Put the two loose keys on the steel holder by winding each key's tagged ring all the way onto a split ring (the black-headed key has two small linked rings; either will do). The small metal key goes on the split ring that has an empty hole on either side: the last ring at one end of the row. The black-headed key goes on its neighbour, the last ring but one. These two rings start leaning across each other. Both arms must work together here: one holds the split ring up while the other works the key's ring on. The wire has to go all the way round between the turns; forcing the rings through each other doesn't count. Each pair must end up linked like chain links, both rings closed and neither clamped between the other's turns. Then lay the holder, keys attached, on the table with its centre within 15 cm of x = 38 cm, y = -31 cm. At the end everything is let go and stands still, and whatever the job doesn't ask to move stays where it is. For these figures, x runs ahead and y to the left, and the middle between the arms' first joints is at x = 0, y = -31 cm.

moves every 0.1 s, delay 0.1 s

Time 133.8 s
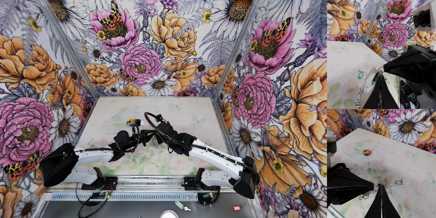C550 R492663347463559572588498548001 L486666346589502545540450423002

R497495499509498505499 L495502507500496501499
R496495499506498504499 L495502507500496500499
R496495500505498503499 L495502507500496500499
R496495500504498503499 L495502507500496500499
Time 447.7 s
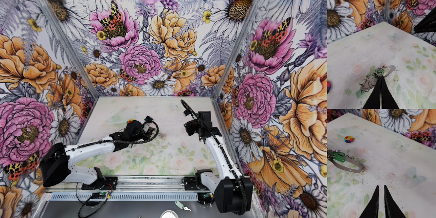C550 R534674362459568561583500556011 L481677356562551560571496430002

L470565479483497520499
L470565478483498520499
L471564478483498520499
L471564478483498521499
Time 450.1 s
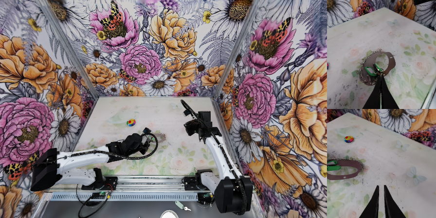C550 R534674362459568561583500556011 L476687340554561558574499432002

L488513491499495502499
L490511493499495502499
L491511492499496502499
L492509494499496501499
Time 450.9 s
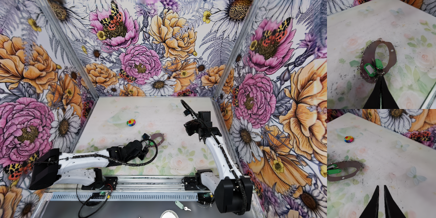C550 R534674362459568561583500556011 L472695335549566558576500435002

L495510497499497502499
L495508499
L495504500
L496503500
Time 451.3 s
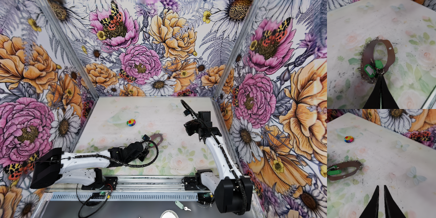C550 R534674362459568561583500556011 L472697334547567557577501436002

L496502500
L496502500
L496502500
L497501500
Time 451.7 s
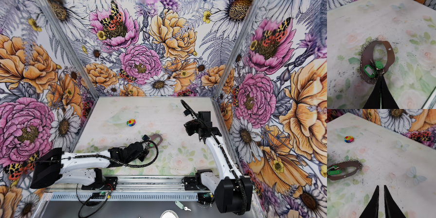C550 R534674362459568561583500556011 L471698334546568557577501437002

hold
L500498501
L500498501
L500498500
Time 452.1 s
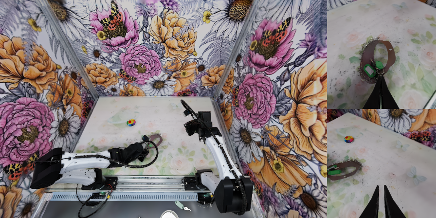C550 R534674362459568561583500556011 L471698334545568558578502437002

hold
hold
hold
hold
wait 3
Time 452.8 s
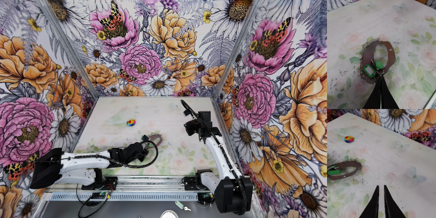C550 R534674362459568561583500556011 L471698334546567559578501438002

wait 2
L500508500
L499517500
L500523503
L502526507
L505524512
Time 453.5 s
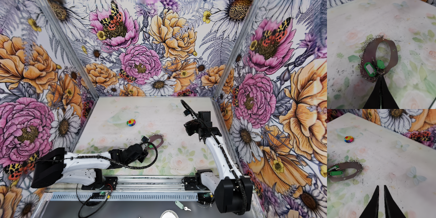C550 R534674362459568561583500556011 L470702334545567559578502438002

L507520516
L507512514
L507509513500502498499
L507508512500503499499
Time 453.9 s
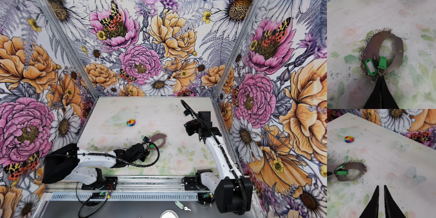C550 R534674362459568561583500556011 L471708337544567559579502439002

L506510512
L505509509500503500499
L506506508500503500499
L506505508499503500499
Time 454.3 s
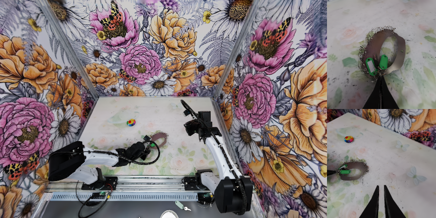C550 R534674362459568561583500556011 L471710340545567560579502439002

L506506509
L506505509
L507505508
L507504508
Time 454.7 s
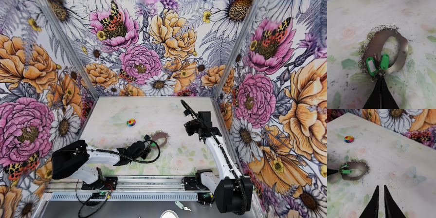C550 R534674362459568561583500556011 L471712342545567559579502439002

L506504506
L505503505
L505503503
L505503503
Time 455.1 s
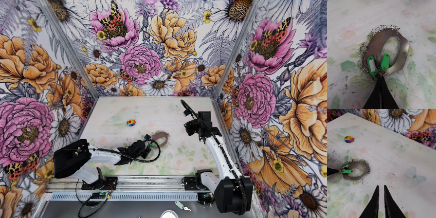C550 R534674362459568561583500556011 L472712343545566560579501438002

L504503503
L504503503
L503503502
L502503500
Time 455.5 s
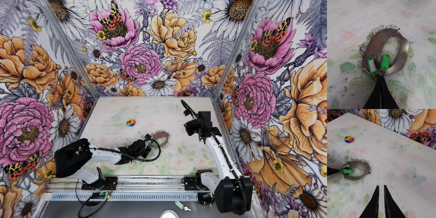C550 R534674362459568561583500556011 L473712344546566559578501438002

L501503499
L500502498
L499502498
L499502498
L499502498
L499502498
L499502498
L499502498
L499502498
L499502498
L499502498
L499502498
L499502499
L499502499
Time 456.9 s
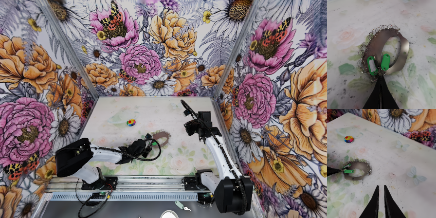C550 R534674362459568561583500556011 L473712344546566559578501437002

L499502499
L499502499
L499502499
L499501499
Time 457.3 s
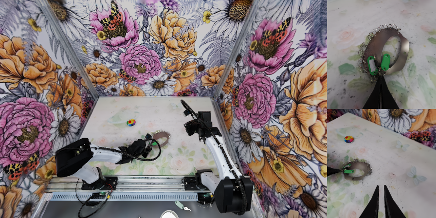C550 R534674362459568561583500556011 L473712344546567559578501437002

hold
hold
hold
hold
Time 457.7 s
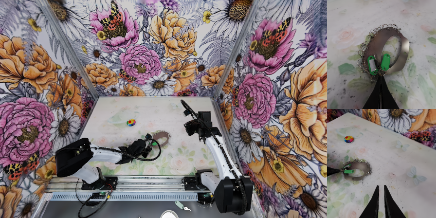C550 R534674362459568561583500556011 L473712344546567558578501437002

hold
hold
hold
hold
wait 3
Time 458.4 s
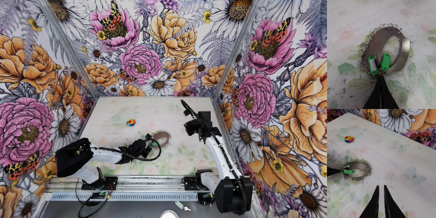C550 R534674362459568561583500556011 L473712344546567558578501437002

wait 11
L500502500
L499504500
L499506499
L499507499
L499507499
